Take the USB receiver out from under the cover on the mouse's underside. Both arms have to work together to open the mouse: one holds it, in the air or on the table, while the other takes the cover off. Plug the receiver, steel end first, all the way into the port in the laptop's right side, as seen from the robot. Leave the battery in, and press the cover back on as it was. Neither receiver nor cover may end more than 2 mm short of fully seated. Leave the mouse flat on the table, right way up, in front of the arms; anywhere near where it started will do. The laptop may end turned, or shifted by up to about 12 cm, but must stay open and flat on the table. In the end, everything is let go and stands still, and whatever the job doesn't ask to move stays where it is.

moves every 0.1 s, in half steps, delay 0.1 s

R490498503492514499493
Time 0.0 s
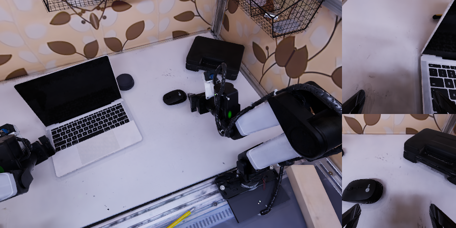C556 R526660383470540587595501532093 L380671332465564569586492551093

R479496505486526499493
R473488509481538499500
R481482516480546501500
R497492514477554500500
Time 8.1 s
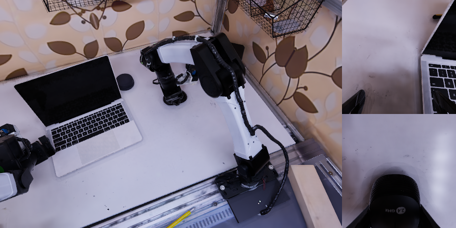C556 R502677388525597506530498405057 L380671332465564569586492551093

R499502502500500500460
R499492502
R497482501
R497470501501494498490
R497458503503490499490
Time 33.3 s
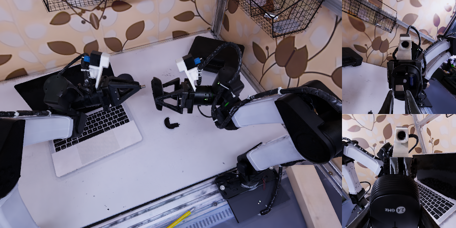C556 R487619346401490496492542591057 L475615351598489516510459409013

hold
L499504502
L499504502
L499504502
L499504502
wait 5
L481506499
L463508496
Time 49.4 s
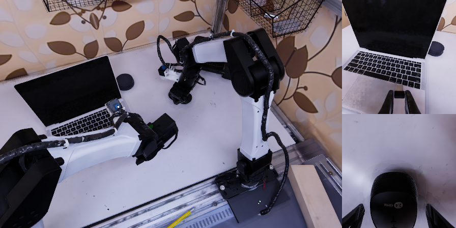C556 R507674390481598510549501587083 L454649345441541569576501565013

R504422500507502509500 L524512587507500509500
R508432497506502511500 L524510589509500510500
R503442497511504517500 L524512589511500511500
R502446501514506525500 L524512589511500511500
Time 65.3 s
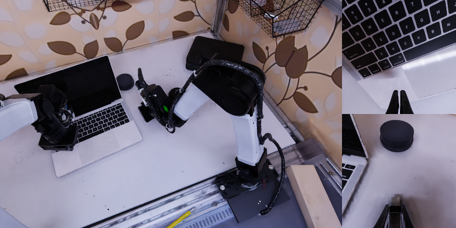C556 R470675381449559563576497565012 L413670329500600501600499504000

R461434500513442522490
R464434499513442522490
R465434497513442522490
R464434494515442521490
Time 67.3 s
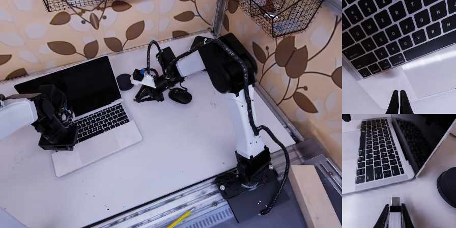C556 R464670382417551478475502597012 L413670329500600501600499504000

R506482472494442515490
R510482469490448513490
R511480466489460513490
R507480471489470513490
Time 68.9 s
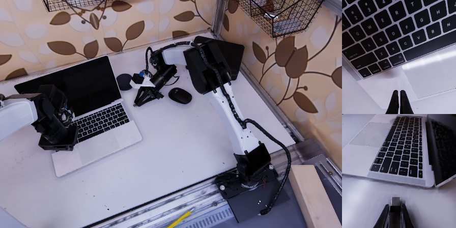C556 R464674380429548447441502581012 L413670329500600501600499504000

R495488496
R498492499
R500496500
hold
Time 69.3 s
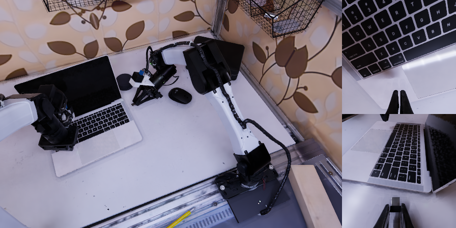C556 R463673379428544447441502581012 L413670329500600501600499504000

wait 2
R498506499
R494512498499500502490
R491518496
R490524494
R491526495
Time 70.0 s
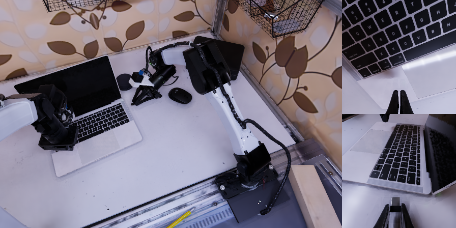C556 R462673379427544447441500581012 L413670329500600501600499504000

R491528495496500500490
R491528496494502500490
R487524501494502498490
R483518504
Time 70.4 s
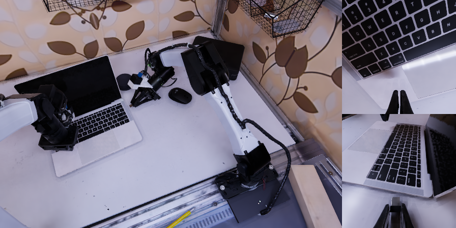C556 R460675378427543446440500580012 L413670329500600501600499504000

R484512507
R492508505
R496510505
R497510503
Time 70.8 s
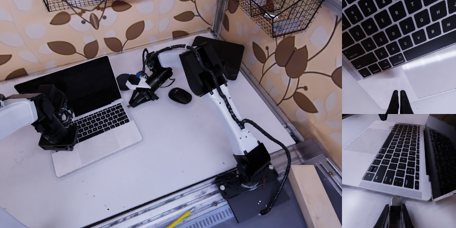C556 R459675379428543446440500580012 L413670329500600501600499504000

R499510504
R499510504
R499510504
R499506502
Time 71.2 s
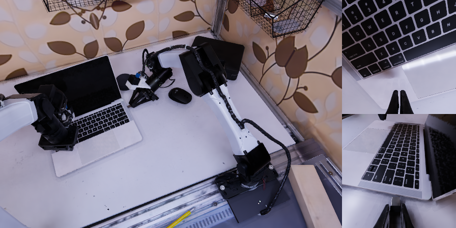C556 R458676379427543446441501581012 L413670329500600501600499504000

hold
hold
hold
hold
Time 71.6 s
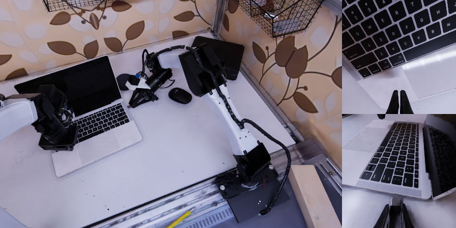C556 R458676379427543446441501581012 L413670329500600501600499504000

hold
R498500499
R495500496
R493500495
R491500495
R492500493
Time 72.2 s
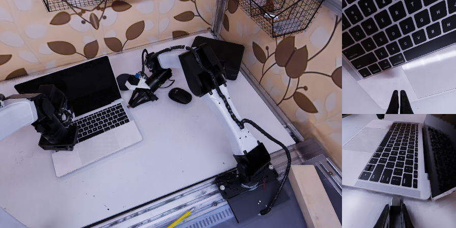C556 R458676379427543447441501581012 L413670329500600501600499504000

R492500493
R494500493
R494500493
R493500495
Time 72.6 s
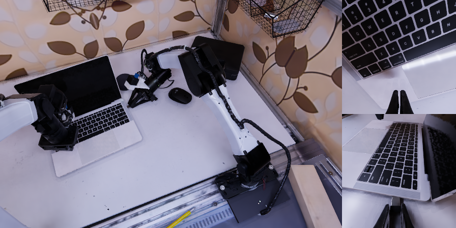C556 R457676379427543447442502581012 L413670329500600501600499504000

R493500497
R492500499
R491500501
R491500501
R490500503
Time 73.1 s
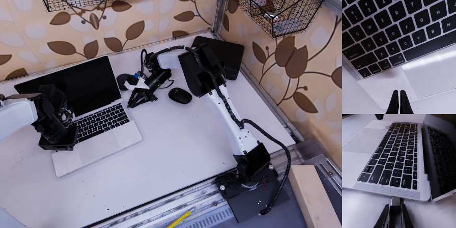C556 R457676379427543447442502581012 L413670329500600501600499504000

R490500505
R489500506
R490500505
R490502503
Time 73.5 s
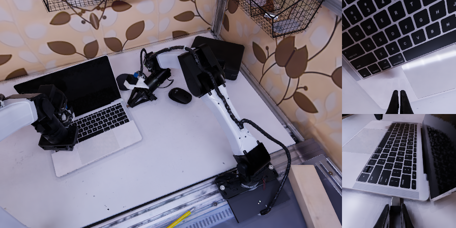C556 R457676380427543446442503581012 L413670329500600501600499504000

R490502503
R492502503
R492502503
R490502503
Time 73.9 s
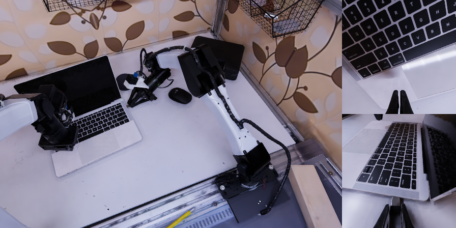C556 R457676380427543446442503581012 L413670329500600501600499504000

R493502502
R494502500
R496502500
R496502500
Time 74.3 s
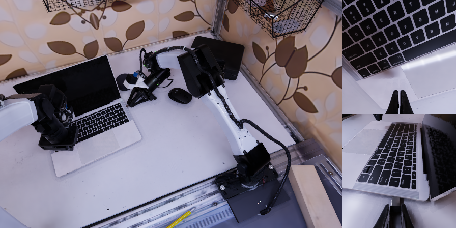C556 R456676380427542446442503581012 L413670329500600501600499504000

hold
hold
hold
hold
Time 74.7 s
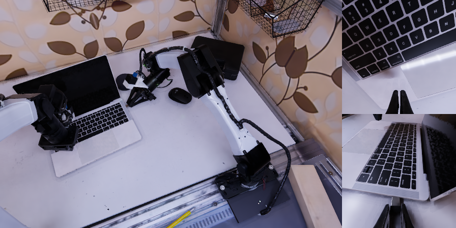C556 R456676380427543446441502581012 L413670329500600501600499504000

R498502499
R496502499501500496490
R496502499504500495490
R494502500505500493490
R494502500505500491490
R494502500506502490490
R496502499506504490490
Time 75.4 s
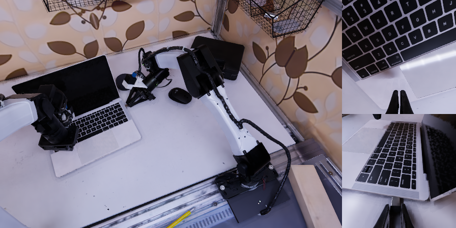C556 R455676380427544447441501581012 L413670329500600501600499504000

R501500498504508489490
R508500497503510486490
R508500497503510486490
R508498497504510484490
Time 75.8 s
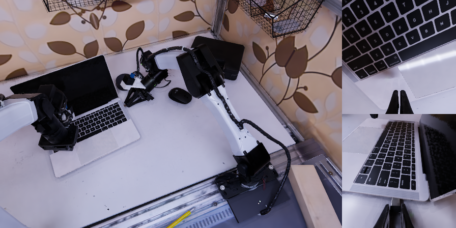C556 R454676380426545450443500582012 L413670329500600501600499504000

R508498497504512484490
R508498497505510482490
R508496497505510482490
R508496495505510481490
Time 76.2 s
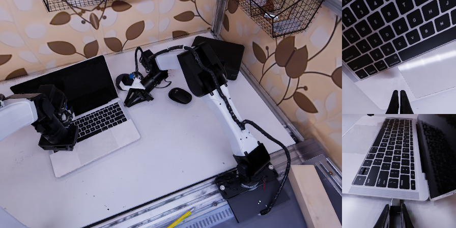C556 R453676380426548453446500584012 L413670329500600501600499504000

R508496495507510481490
R508494495507510481490
R508494495505510482490
R510494495502508484490
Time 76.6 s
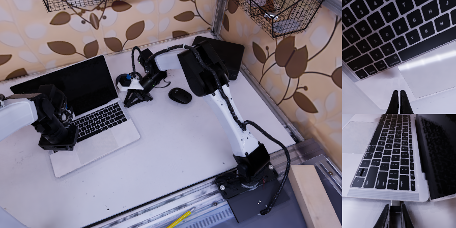C556 R453676380427552456448500586012 L413670329500600501600499504000

R513496499501508487490
R513496499500506489490
R513496499502504490490
R513496499502504490490
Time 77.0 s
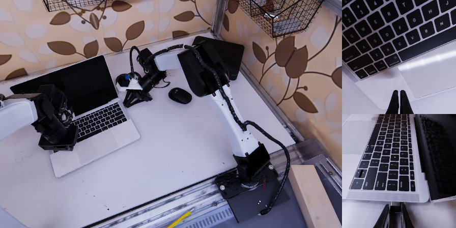C556 R453676379428555458450500587012 L413670329500600501600500504000

R513496499501504492490
R513496499498504493490
R511496500
R511496500
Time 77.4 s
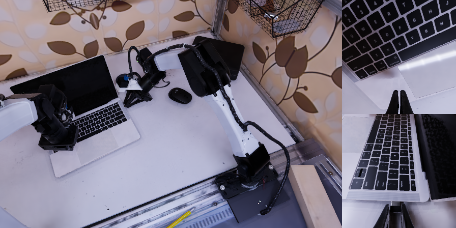C556 R453676379429558460451500587012 L413670329500600501600500504000

R509496499
R509496499
R509496499
R506496500
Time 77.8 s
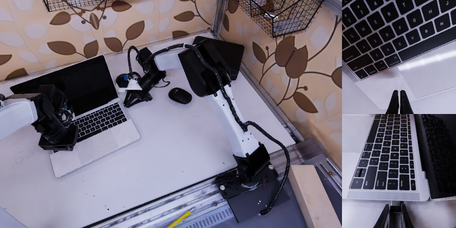C556 R453676379429558460451500587012 L413670329500600501600500504000

R506496500
R505496498
R503496497
hold
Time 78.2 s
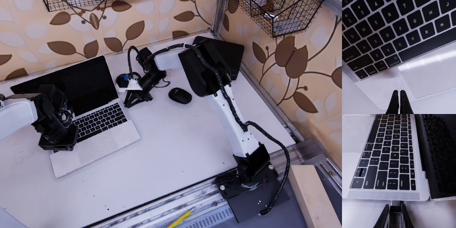C556 R454676379430558460451501587012 L413670329500600501600500504000

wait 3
R497496501
R497496501
R497496501
R497496501
R497498501 L500510500
R497496501 L500522500
R497496501 L501530498
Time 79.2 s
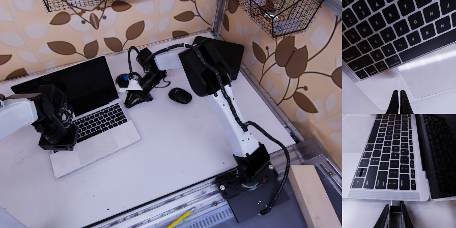C556 R454676378430558459451502587012 L413670329500600501600499504000

R495494502502498501490 L500538496
R494494500503498499490 L500536496
R492492499503498497490 L499534497
R489492500505500498490 L500530500
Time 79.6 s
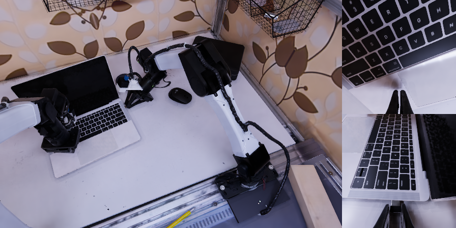C556 R454676378430558459451503587012 L413674329501600501600499504000

R490492503505504498490 L500528500
R490492503505506498490 L501524498
R489492502507510498490 L501518498
R487492499505514498490 L501518498
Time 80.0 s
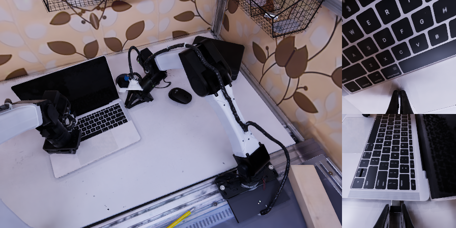C556 R454676378429558460452503588012 L413676329501600501600499504000

R485492501504508501490 L499518497
R481492499501502503490 L499518497
R478492500500494506490 L501518498
R477492500501490509490 L501518498
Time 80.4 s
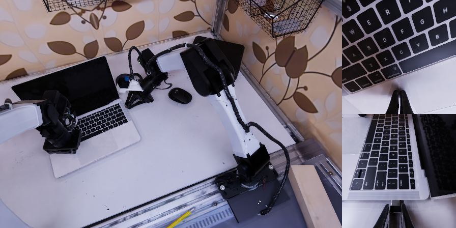C556 R455676378428559463456503590012 L413676329501600501600499504000

R475492499502494507490 L501518498
R473492498504498506490 L499518497
R473492498504498506490 L501518498
R473492498504498506490 L499518497
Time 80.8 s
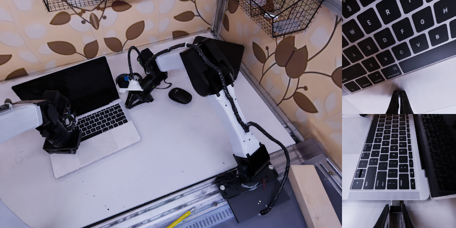C556 R455676378429559462455504589012 L413676329501600501600499504000

R474492496504498506490 L501518498
R474494496504498506490 L499518497
R474492496504498506490 L501518498
R474494496504498506490 L499518497
R475492497504498506490 L501518498
R475492497504498506490 L501518498
R475492497506496507490 L501518498
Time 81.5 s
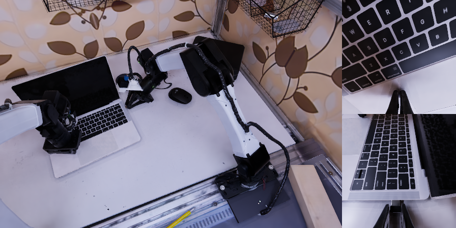C556 R455676378429560462456506590012 L413676329501600501600499504000

R477492500506496507490 L499518497
R477494498508496507490 L499518497
R477494498508496507490 L499518497
R477494498508496507490 L501518498
R477494500508496507490 L501518498
R477494498508496507490 L501518498
R477494498508494507490 L499518497
R481492499509492505490 L499518497
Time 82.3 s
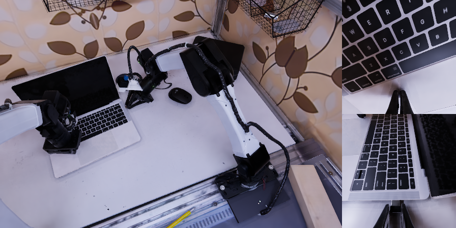C556 R455676378429560462457507590012 L413676329501600501600499504000

R484492498509490504490 L501518498
R487492499510486502490 L501518498
R492492499510484502490 L501518498
R491492496506490507490 L499518497
R495492492500498511490 L499518497
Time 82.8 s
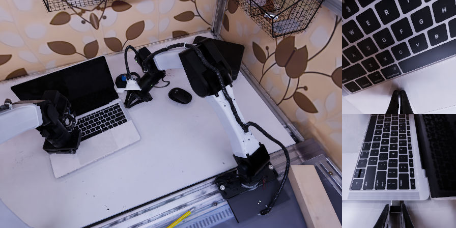C556 R454676378432563462454504589012 L413676329500600501600500504000

R491492490497504514490 L500518496
R489492489494506515490 L501518496
R487492489492506514490 L501518496
R485492488493504512490 L499518497
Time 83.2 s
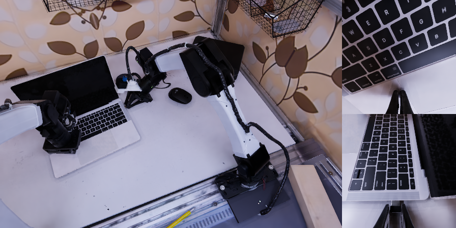C556 R454676378429562465457502590012 L413676329500600501600500504000

R484492487496498509490 L499518497
R482492486499492504490 L500518496
R484492487500490504490 L501518496
R484490487500490504490 L500518496
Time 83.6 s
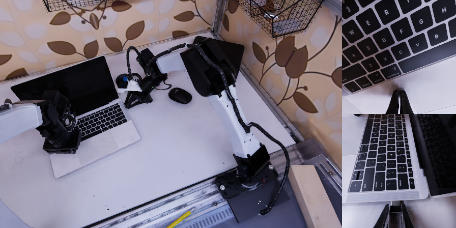C556 R454676378428561466459503591012 L413676329500600501600500504000

R484492487500490506490 L500518496
R484492487499490508490 L499518497
R484492487499490508490 L501518496
R484492487499490508490 L501518496
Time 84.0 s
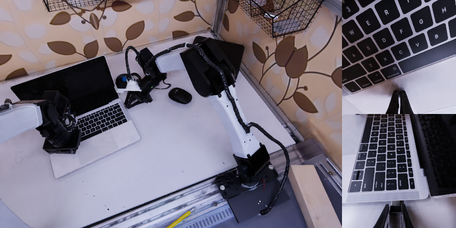C556 R454676378429562466459503591012 L413676329500600501600500504000

R484492487497492507490 L500518496
R484492487497492507490 L500518496
R486492486497494507490 L500518496
R489492485495494507490 L501518496
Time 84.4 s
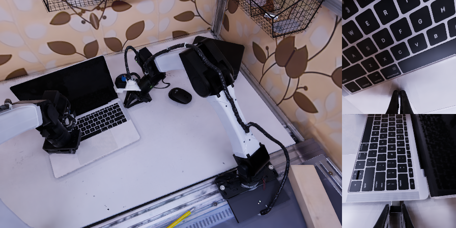C556 R453676379430562466457502590012 L412676329500600501600500504000

R491492484495496507490 L501518496
R492492486495496507490 L501518496
R492492486493496506490 L501518496
R493492484494496504490 L504518495
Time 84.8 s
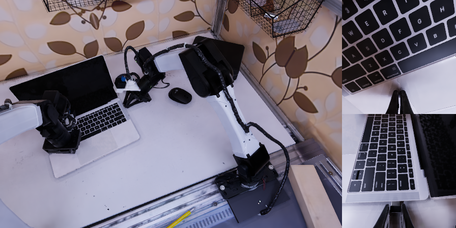C556 R452676379429562466457500590012 L412676329500600501600500504000

R493492484494498504490 L504518495
R495494485494498504490 L502518494
R495492485494498504490 L501518496
R496494483492498503490 L501518496
R498494484492498503490 L504518495
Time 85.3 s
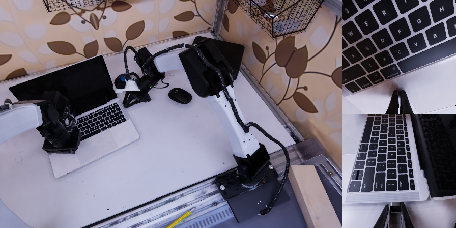C556 R452676379429562466456499590012 L412676329499600502600501504000

R498494484492498503490 L504518495
R496494488493494502490 L504518495
R495492492494488500490 L502518494
R496492494494486498490 L502518494
R498492495494484498490 L504518495
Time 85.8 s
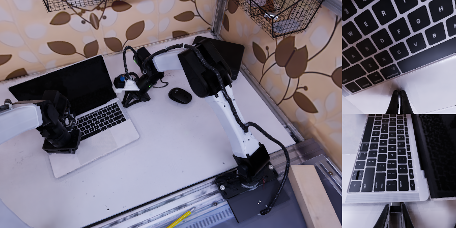C556 R451676379430562464454500589012 L412676329499600502600501504000

R504492491494490500490 L507518494
R504492489493494502490 L507518494
R504492484490502505490 L507518494
R503492482488508508490 L507518494
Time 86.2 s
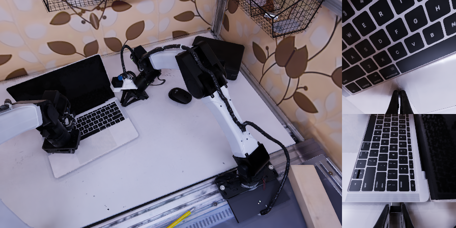C556 R450676380432562462450499587012 L412676330498600502600502504000

R499492480487510510490 L507518494
R497492480489510506490 L507518494
R496490481492504499490 L509518493
R496492481497496492490 L508518495
